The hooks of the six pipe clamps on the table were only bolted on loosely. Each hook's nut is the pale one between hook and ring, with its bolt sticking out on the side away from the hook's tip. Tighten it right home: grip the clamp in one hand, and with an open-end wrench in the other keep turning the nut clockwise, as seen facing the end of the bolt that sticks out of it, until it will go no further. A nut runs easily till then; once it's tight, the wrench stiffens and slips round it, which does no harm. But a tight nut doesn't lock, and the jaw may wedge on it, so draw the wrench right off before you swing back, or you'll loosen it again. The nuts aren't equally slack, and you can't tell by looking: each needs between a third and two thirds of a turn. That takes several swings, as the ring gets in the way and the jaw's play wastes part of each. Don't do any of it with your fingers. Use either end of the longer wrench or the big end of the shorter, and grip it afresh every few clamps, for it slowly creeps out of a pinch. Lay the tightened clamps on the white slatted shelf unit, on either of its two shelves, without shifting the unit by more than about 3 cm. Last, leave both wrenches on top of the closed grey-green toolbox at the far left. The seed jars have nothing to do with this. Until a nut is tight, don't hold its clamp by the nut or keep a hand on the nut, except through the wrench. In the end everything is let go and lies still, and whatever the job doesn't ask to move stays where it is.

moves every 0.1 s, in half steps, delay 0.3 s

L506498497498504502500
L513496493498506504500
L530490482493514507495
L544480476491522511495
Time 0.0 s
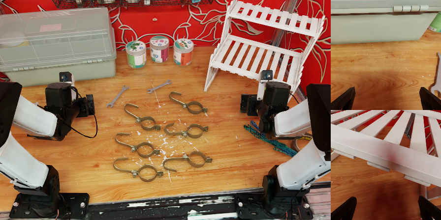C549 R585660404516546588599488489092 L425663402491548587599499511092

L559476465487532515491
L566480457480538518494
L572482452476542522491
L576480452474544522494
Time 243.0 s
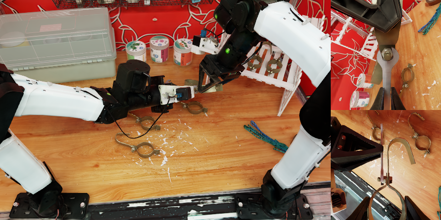C549 R530622375462592496575533557050 L515632385577533555511577437010

L505480510528514522490
L505484508519510516490
L503488506511508511490
L504490504505506508490
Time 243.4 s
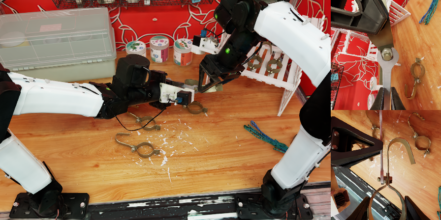C549 R530622375462592496575533557050 L515630387576533555498587450010

L504492504503506506490
L504492504502504504490
L504494502502504504490
L504494502
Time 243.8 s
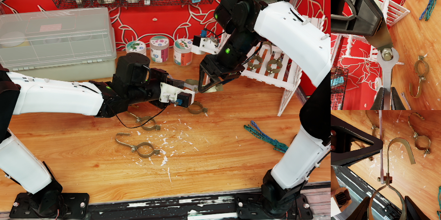C549 R530622375462592496575533557050 L515629387576533555492590457010

L504494502
L504496500
L504496500
L504496500
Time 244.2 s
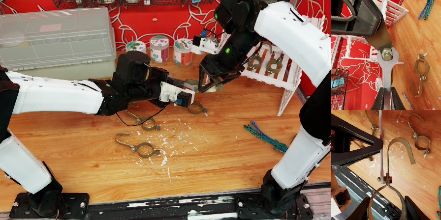C549 R530622375462592497575533557050 L515628387576534555490590458010

L504496500
L504496500
L504496500
L502496500
L502496500
L502496500
L502496500
L504492502506504502490
L504490502511506507490
L506484504525510516490
L505478506534514521490
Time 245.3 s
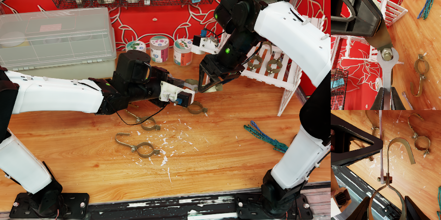C549 R530622375462592497575533557050 L515628388576535554489590458010

L507476507540518525490
L508474505544520530490
L510474503546520530490
L510474501548520530490
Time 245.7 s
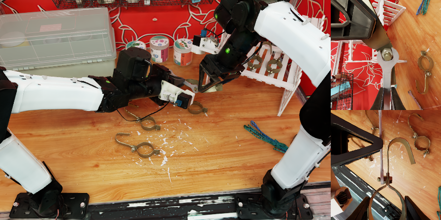C549 R530622375462592497575533557050 L515626388576535554480593468010

L510476499548520530491
L510476499548520532491
L508480499542518530491
R502502496 L508484499536516527491
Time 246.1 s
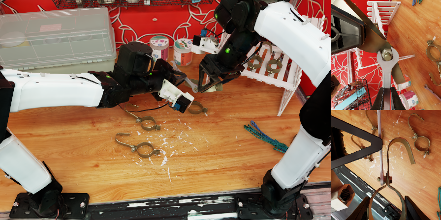C549 R530622375462592497575533557050 L516623389576534555465593490010

R502502496 L504492500521508516490
R502502496 L500500502506502504490
R504502496 L494508505489496493490
R504502496 L489514509477490486490
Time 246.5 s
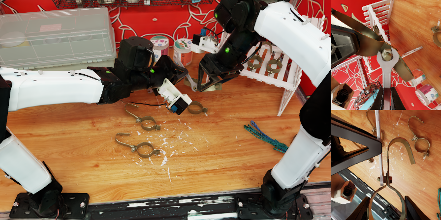C549 R530622376461592498575533557050 L517620390577534555454588511010

R502502498 L489514509477492486490
L487512515483492487490
L482510519489494491490
R502502498 L480506524493494493490
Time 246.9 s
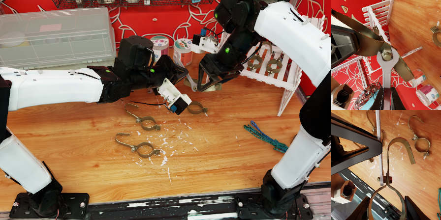C549 R530622375461592498575534557050 L517620390577535554454589508010

R502502498 L480506522496494496490
L482504521498494496490
L485512511496496500490
R495498508 L486528503492496503490
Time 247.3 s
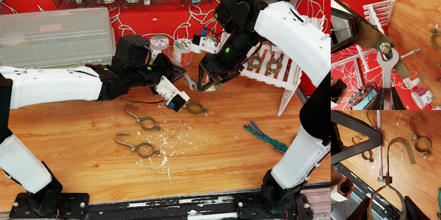C549 R530622375461592497575534557050 L515620392578534553458591503010

R495498510 L484540499484494503490
R495498510 L480546496478492500490
R495498508 L478558494466488493490
R495498508 L477570492459486489490
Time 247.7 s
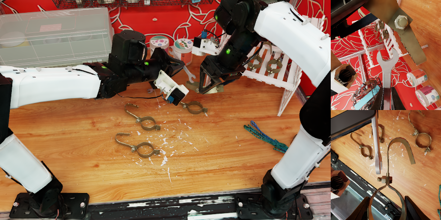C549 R531623374463593495576534556050 L514616394579529554462592506010

R498498506 L475582486449482486490
L475588482445482483490
L478584480443480481490
L480582478443480479490
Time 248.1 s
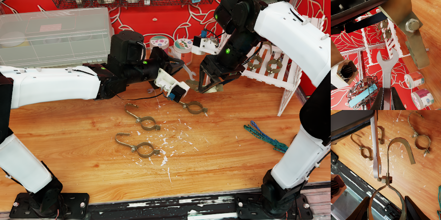C549 R530622375462592496576533556050 L514617394579527555471596496010

L482578476444478477490
L484578475442478477490
L484576475442478479490
L486574473443478479490
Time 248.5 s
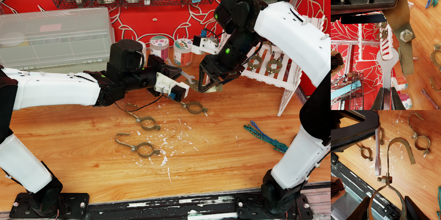C549 R530622375462592497576533557050 L513622393579528554485595473010

L486568477457482488490
L486568479459482491490
L484566481460482493490
L484570479460482493490
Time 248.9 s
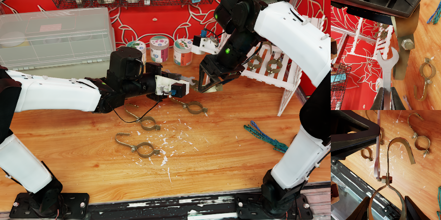C549 R530622375462592497576533557050 L513626391580527554502588452010

L484570481468486499490
L486568481468486499490
L487566483466486499490
L487568483468486501490
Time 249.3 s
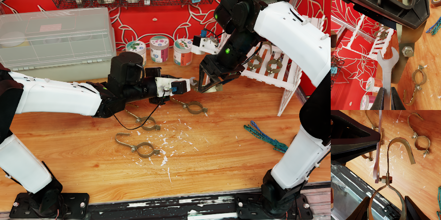C549 R530622375462592497575533557050 L514627389580526554513580441010

L485570485471488506490
L483572489477490508490
L481572490481490512490
L481572490483492515490
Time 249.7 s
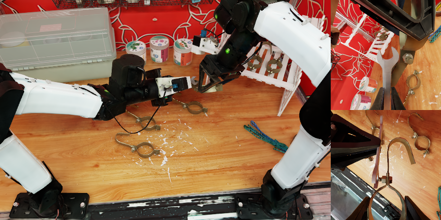C549 R530622375462592497575533557050 L515627387580525554520573435010

L481572490485492517490
L481572490487494517490
L483564491489494515490
L488548495491496513490
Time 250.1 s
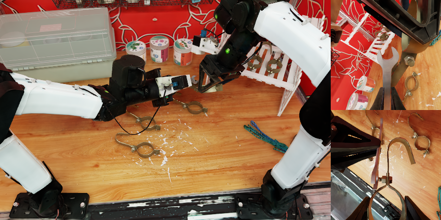C549 R530622375462592497575533557050 L515627387580525554524569432010

L494532496493498509490
L498516498496500506490
L498508498
L498506500
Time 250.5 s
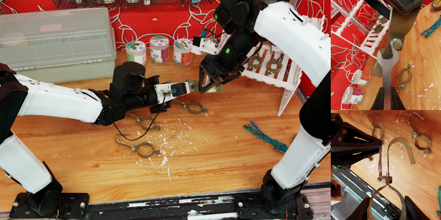C549 R530623375462592496575533557050 L513634386577532555522568430010

hold
hold
hold
L500494500
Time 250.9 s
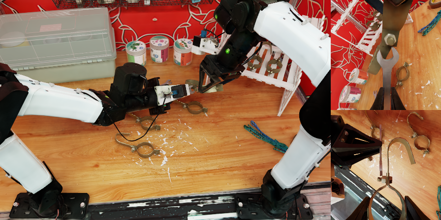C549 R531623375462593496576533557050 L513636386576534555521567429010

L502494500
L502494500
L502496500
L502494500
L502496500
L506498495498500496490
L511500491497498494490
L511500491497498494490
L506500495
hold
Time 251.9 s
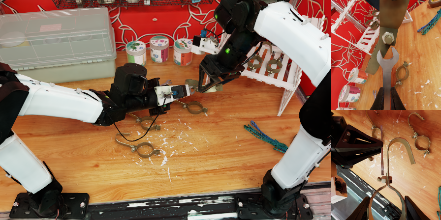C549 R530622375462592496575533557050 L513636385576535554521567428010

L502494502502498498490
L506488500
L506486500
L508486501
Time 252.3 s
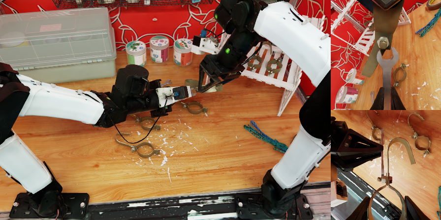C549 R530622375462592496575533557050 L514637384577535554521565427010

L506484502498498496490
L506484504495496492490
L506484504489494489490
L506484504487492487490
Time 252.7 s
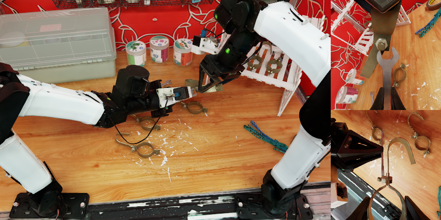C549 R530622375462592496575533557050 L514637384577535554521565427010

L506484504498496494490
L506484504510502503490
L506484504519506510490
L504486504525508512490
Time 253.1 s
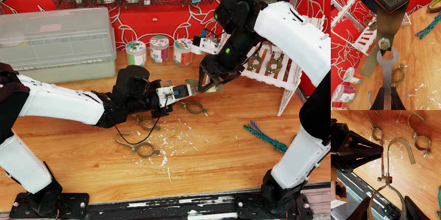C549 R530622375462592496575533557050 L514637384577535554525561425010

L506484504514504505490
L506482504500498496490
L506482504491494489490
L506482504483492485490
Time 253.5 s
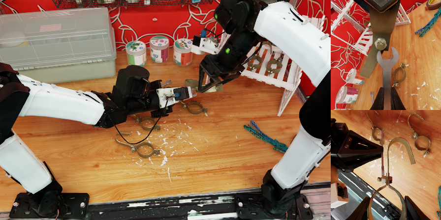C549 R530622375462592496575533557050 L514637384577535554520566428010

L506480504493496491490
L508480503504500498490
L508478503508502501490
L508476505508502501490
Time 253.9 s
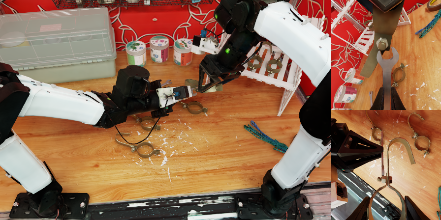C549 R530622375462592496575533557050 L514637384577535554523563426010

L508476505506500498490
L508476505506500498490
L508476505506500497490
L508476505506500497490
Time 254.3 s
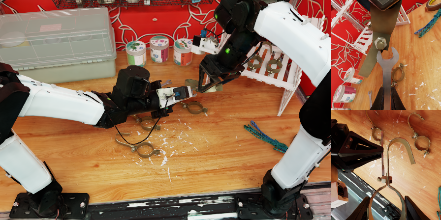C549 R530622375462592496575533557050 L514637383576536554522563426010

L506478504
L506482502
L504486500
L502494500
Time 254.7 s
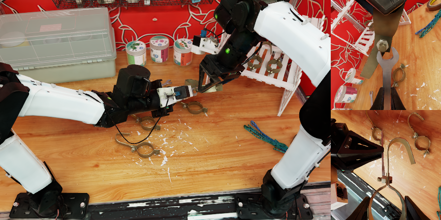C549 R530622375462592496575533557050 L514636384576535554522564427010

hold
L500496500
hold
hold
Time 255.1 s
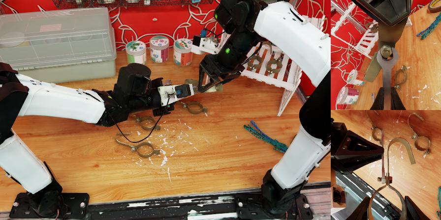C549 R530622375462592497575533557050 L515635384577534554522565427010

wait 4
L502496498496498496490
L504496496491496493490
L506494495489494491490
L506494495487494491490
L504492496494496496490
L502490500500500500490
L502488504509504507490
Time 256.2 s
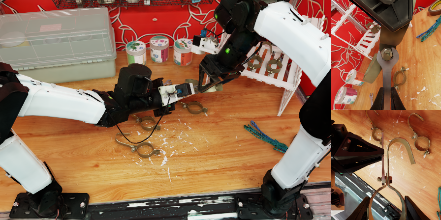C549 R530622375462592497575533557050 L516635383577534554524563426010

L499484508519508514490
L499480512528512520490
L499476514538516525490
L499472514542520530490
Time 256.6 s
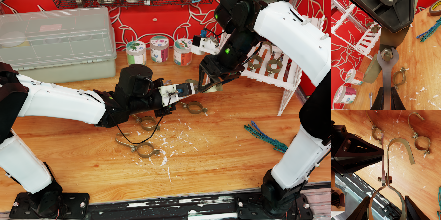C549 R530622375462592496575533557050 L516634383576534555525563426010

L499472512546522532490
L501470510546524532490
L503472508546524532490
L503474506540522527490
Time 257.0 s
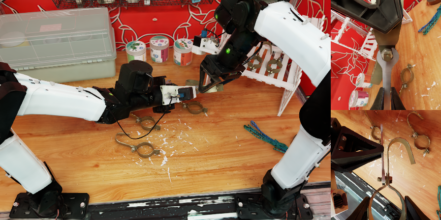C549 R531622375462593496576533556050 L516632385576534556512577437010

L504478502532518523490
L504484498521514516491
L504488496511510509491
L504492494506508504491
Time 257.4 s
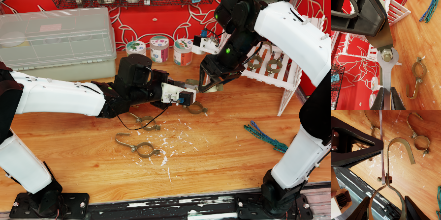C549 R531622375462593497576533556050 L516629387576534556495589454010

L502494494502508502491
L502494494500506502491
L502494494500506502491
L504496494500506500491
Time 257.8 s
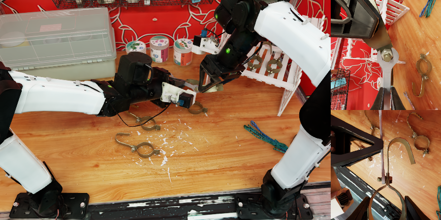C549 R531622375462593497576533556050 L516628388576533556489591460010

L504496494
L504496494
L502498496
hold
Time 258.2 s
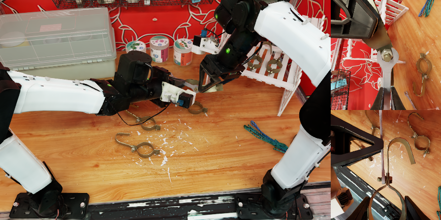C549 R530622375462592496575533556050 L516628388576534556488591461010

hold
hold
hold
hold
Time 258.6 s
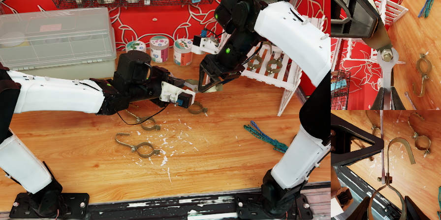C549 R530622375461592496575534556050 L515628388576534555488591461010

hold
L502494500506502504490
L502490500511506509490
L504484502523510516490
L504480504532514523490
L506476504540516527490
L508476503544518530490
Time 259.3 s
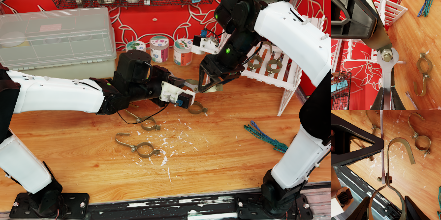C549 R530622375461592496575534556050 L516627388576534555485592464010

L508474501546520532490
L510474501546520532490
L510476497546520532490
L510478497546520532490
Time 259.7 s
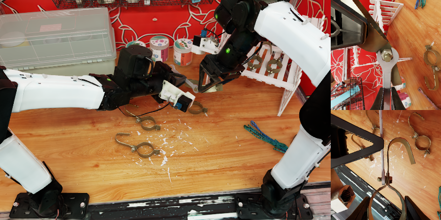C549 R530622375461592496575534556050 L516625389576534555471594482010

L510482495540516527490
L508484495534514525490
L504494498517506513490
L498502502502500502490
